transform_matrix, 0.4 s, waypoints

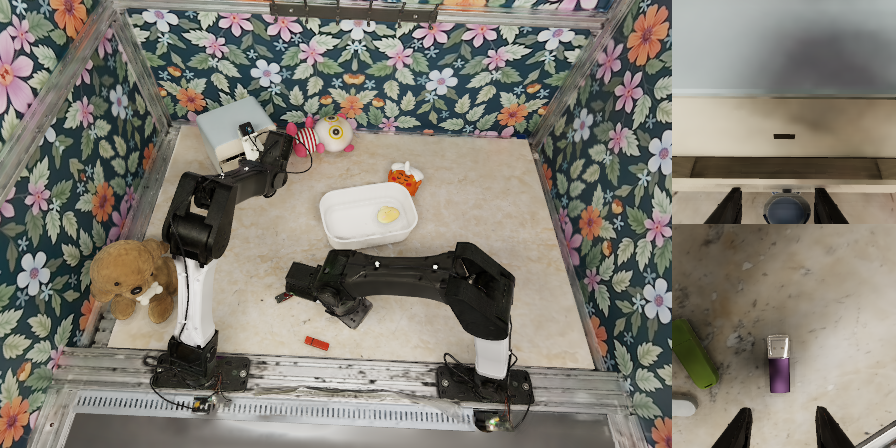R 142 -8 54, 19 -17 -97, -62 -78 1, 39. L 533 264 92, 69 46 -55, 55 -83 -1, 45. Camera -197 30 944, 54 0 -84, 4 -100 2
right matrix: 0.762 -0.620 0.187 0.142 -0.597 -0.785 -0.166 -0.008 0.250 0.015 -0.968 0.054; gripper: 0.039
left matrix: 0.465 0.552 0.693 0.533 0.298 -0.834 0.465 0.264 0.834 -0.010 -0.552 0.092; gripper: 0.045

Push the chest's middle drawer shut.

right matrix: 0.762 -0.620 0.186 0.142 -0.597 -0.784 -0.169 -0.009 0.251 0.018 -0.968 0.054; gripper: 0.038
left matrix: 0.469 0.541 0.698 0.547 0.286 -0.841 0.460 0.268 0.836 -0.016 -0.549 0.090; gripper: 0.046
